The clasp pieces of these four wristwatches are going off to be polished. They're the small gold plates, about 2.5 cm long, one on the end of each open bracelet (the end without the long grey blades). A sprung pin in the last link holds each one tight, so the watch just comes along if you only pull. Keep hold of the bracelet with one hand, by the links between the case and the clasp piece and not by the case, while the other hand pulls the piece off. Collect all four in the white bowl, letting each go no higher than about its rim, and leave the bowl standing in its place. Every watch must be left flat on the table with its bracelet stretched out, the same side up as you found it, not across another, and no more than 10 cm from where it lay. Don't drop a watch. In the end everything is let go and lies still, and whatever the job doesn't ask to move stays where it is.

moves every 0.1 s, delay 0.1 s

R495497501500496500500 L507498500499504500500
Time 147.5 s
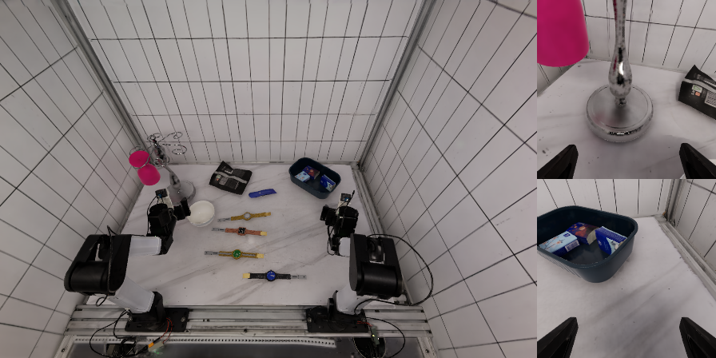C549 R573700388515542590598504482090 L394692395483531593598495520090

R490494501499492500500 L513497500498507499500
R476485503498481500486 L531492500495516499486
R465475506499471499486 L547484500494525499486
R455471509499463499484 L562479502493533500483
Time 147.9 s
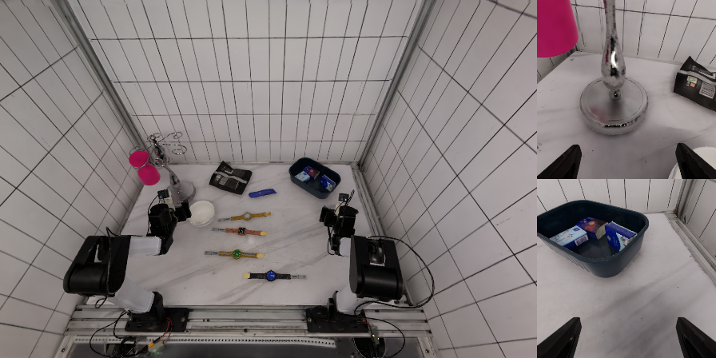C549 R569699388506544590599505491080 L398694394490537593599495513080

R449476508498458498491 L569481502492537500490
R444488504496455498489 L572492499489539502489
R442496500495453498493 L572500496488540504494
R442503499495452498492 L571504494488541505492
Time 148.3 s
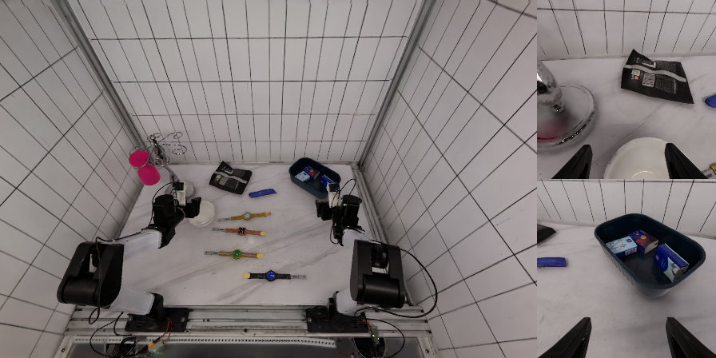C549 R556690393473543586596503528064 L418688396521543588598494479063

R441508497495452498495 L570508494488541506495
R441509495495452498493 L570512493488541508493
R439508493496451498495 L569512492490542509500
R440507492497451498494 L568511491491542509494
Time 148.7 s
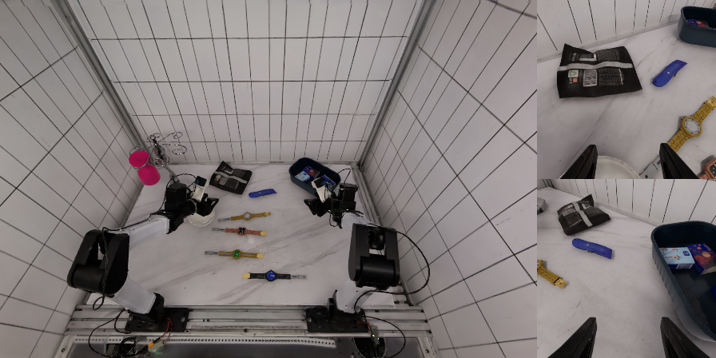C549 R543691397445547569579502562056 L436689397546552572586495448055

R442509489497452498500 L566511489492542510500
R443512486496452499493 L566513488493542511493
R444515483495452499495 L565515486494542511495
R444523479495453499494 L564525485495541511494
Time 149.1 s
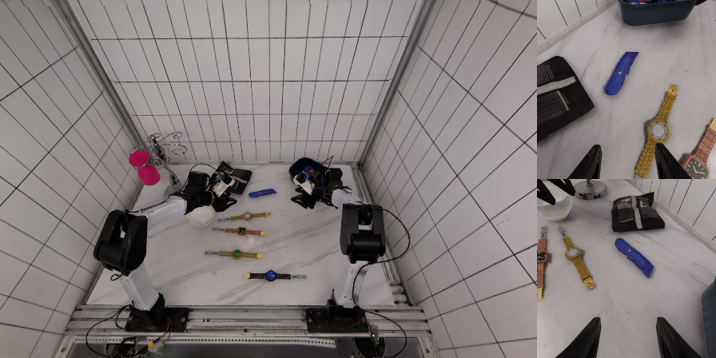C549 R523692403421551533537497593047 L461692399566563542555499416046

R444529475494454499500 L563535484496539511500
R452537471493463500500 L549543484496530509500
R461542470492472501500 L536546485496522506500
R478534470491484502500 L518536488497513503500
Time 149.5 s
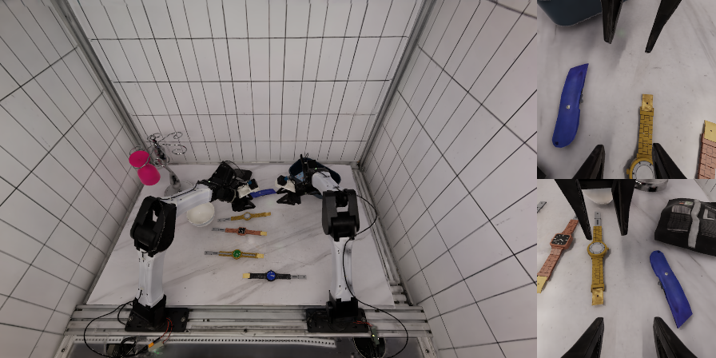C549 R506702404417556499495494600043 L482703397568571516522501403042

R488523479493491503500 L512523494499507501500
R494508487495496504500 L507507498500504499500
R496502489495498504500 L506499500501503498500
R496502489494499503500 L504498501501502498500
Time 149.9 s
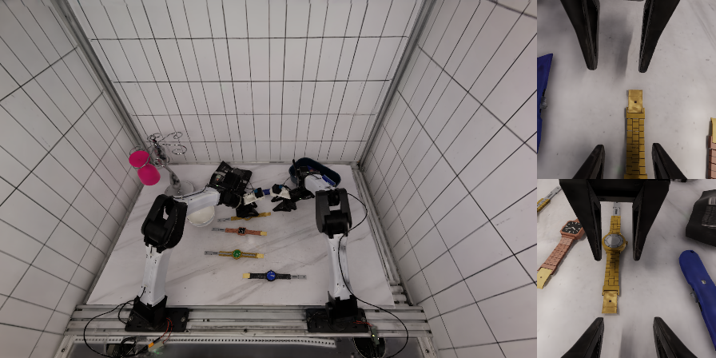C549 R502710400418556490486496599043 L484712395567574510516499401042

R496502489493499503500 L504498501
R496502490493499503500 L504499501
R496501490493499503500 L504499500
R497502490494499503500 L503499500
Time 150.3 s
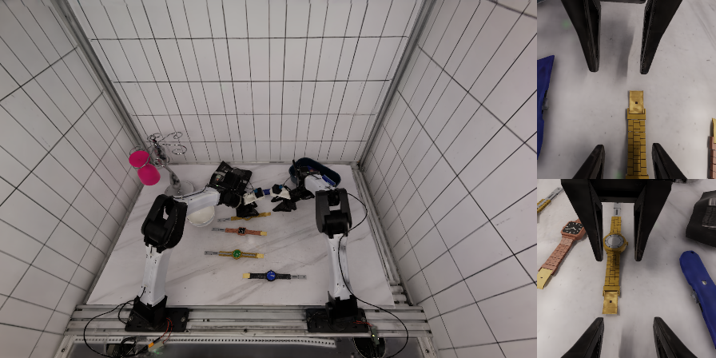C549 R502710400418556490486496599043 L484712395567574510516499401042

R497502492495499502500 L503499500
R498501495497499501500 L503499500
R499501496 L502499500
hold
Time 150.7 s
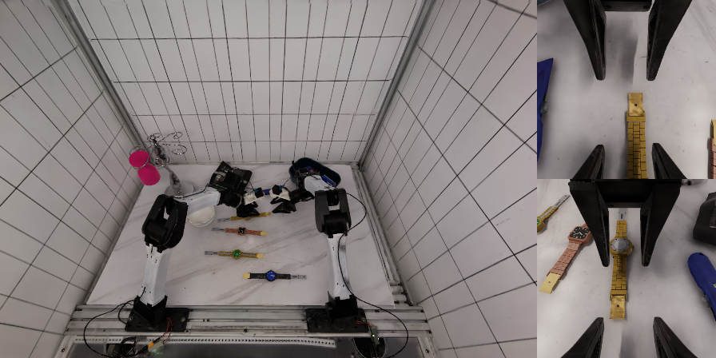C549 R501710398416553487485500599043 L485712395568573509514499401042

hold
hold
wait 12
R496508497 L500506497
R493517493500498500500 L501512495
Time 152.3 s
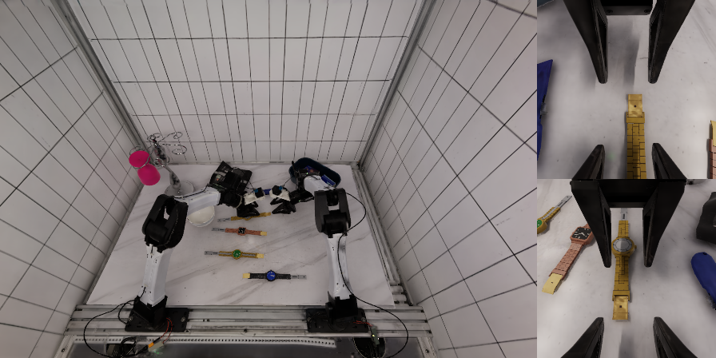C549 R501711397416553486484501599043 L485711395568572509514499401042

R491520491 L501516493
R490519492 L500519490
R493521494 L498521492
R497522497 L497520495
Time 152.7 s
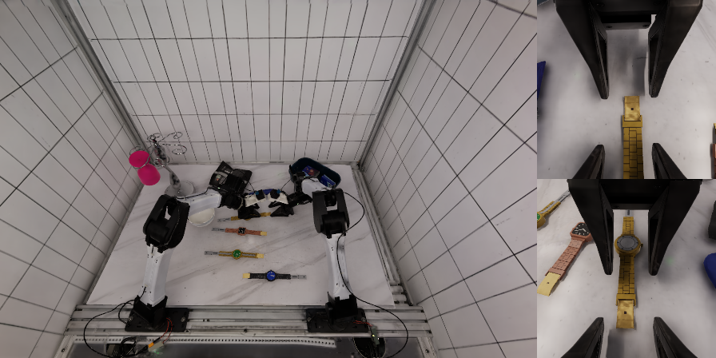C549 R498715395417553485482500598043 L487714394569572509513501401042

R499518499 L497516497
R499514499 L496512497
R500511498 L496509496
R500511497 L496508496
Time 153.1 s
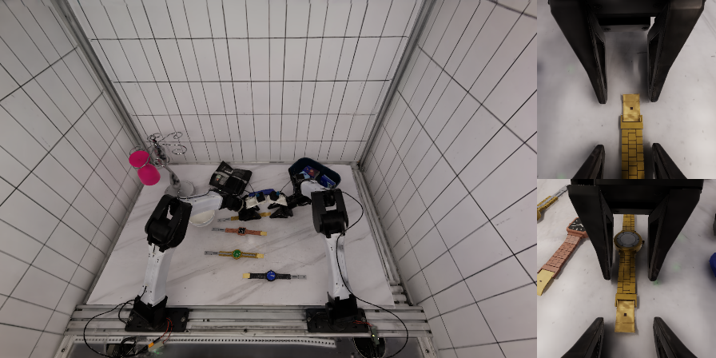C549 R498717395416552485482498598043 L487716394569572510513501401042

R500512497 L495508495497499501500
R500512497 L495508495497499502500
R501511497 L496507496497499501500
R501511497 L496505497
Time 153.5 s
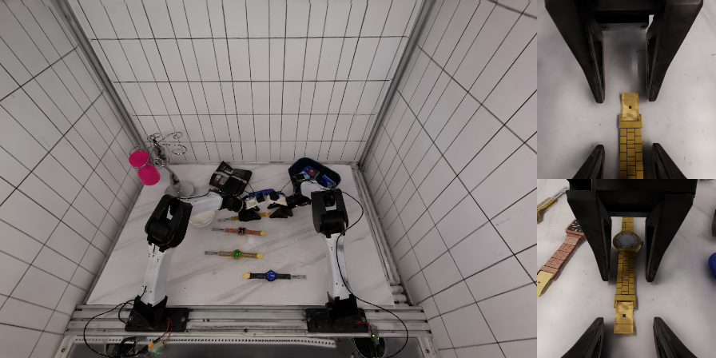C549 R497717395415551486483499598043 L487717393569572510513501401042

R502511497499499497500 L496505497
R502511497499499497500 L496505497
R503510497499499496500 L497505496
R503510497499499496500 L497505496
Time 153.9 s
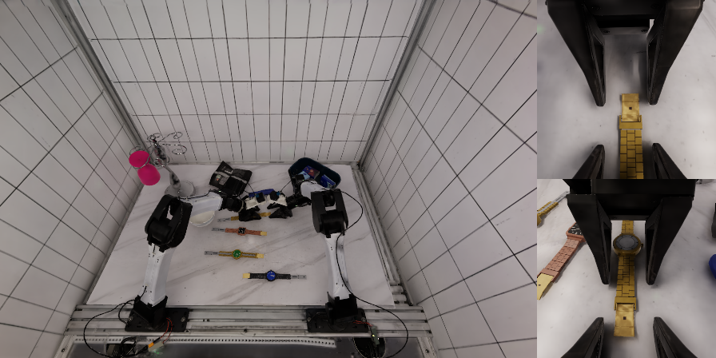C549 R497717395414550485483500599043 L487717394570571510513501401042

R503510498500499496500 L497505496
R503509498500499496500 L497505496
R503510498500499496460 L497505496498500502460
R503510498500499496460 L497504496498500502460
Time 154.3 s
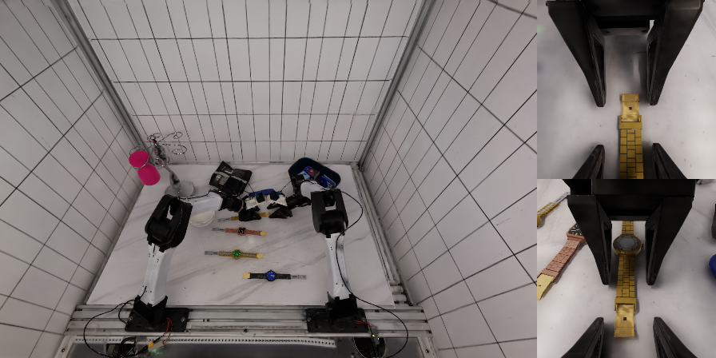C549 R497717395414549485483500598032 L487717394570571510513501401030

R503510498500499495480 L497504497499500502481
R504510499500499495486 L497504497499499502483
R504510499500499495486 L497504497499499502483
R504509499500499495486 L496504498499499502483
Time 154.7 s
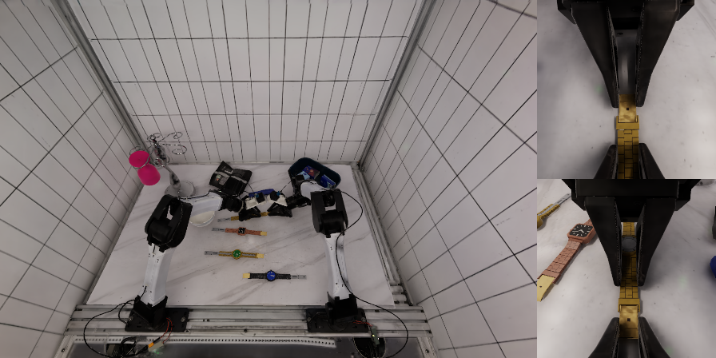C549 R497717395414549485483500598016 L487717394570571510513501401018

R504509499500499495490 L496504498
R504509498500499495490 L496504498498500502490
R504509499500499495490 L497504498
R504509499500500495490 L497504498
R504509499500500495490 L498504497
R504509498500500495490 L498504497
R503509499500499495490 L497504497
R504509499500499495490 L497504497
R507504499500500495490 L498503498
R510498500500500494490 L498503497
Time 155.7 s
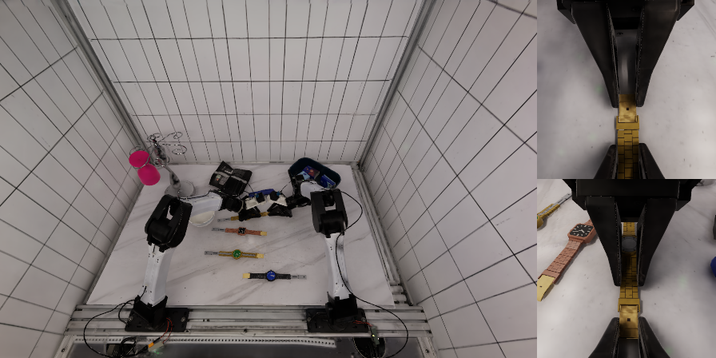C549 R497717395414549484482500598016 L487717393570571510513501401018

R515494501501502493490 L499503498
R519491502501504491490 L499503498
R523487503501508487490 L499503498
R528482505502512484490 L499503499
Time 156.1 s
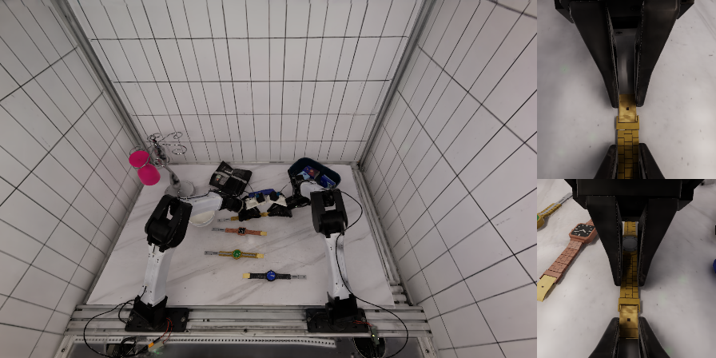C549 R497717394415550484482501598016 L487717393570571508512500401018

R530479509502515481490 L498503501
R531477514503518480490 L496503504
R528476516504518481490 L494503506501497502490
R521477514504517485490 L494503506501497502490
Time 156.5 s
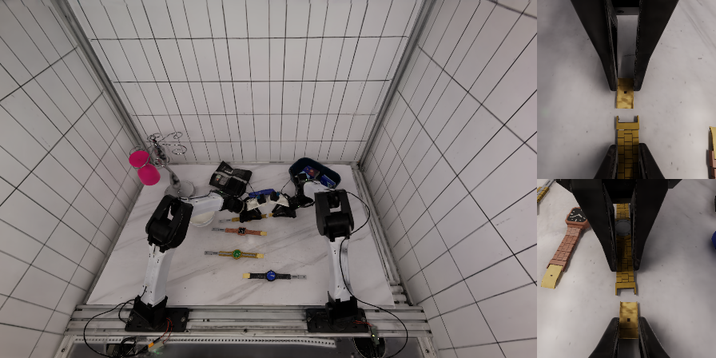C549 R502716393422562490491504599016 L488717391570571506510498401018

R512477513504512491490 L494503506501497502490
R508478512504508496490 L494503506501497502490
R504478511505505499490 L494503506501497502490
R503478509505503500490 L494503506501497502490
